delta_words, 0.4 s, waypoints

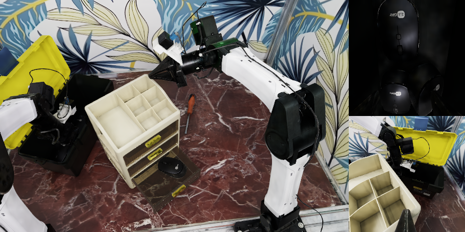R -60 477 508, -94 33 -9, -10 -2 99, 0. L -376 712 440, 2 98 19, 97 2 -23, 71. Camera 774, 0 80 60, 100 0 0

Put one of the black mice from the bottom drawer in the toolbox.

R right 2 down 13 away 1 tipnear 2 cw 2 tipright 3 L left 1 up 58 away 1 tipaway 1 tipleft 1 open 1
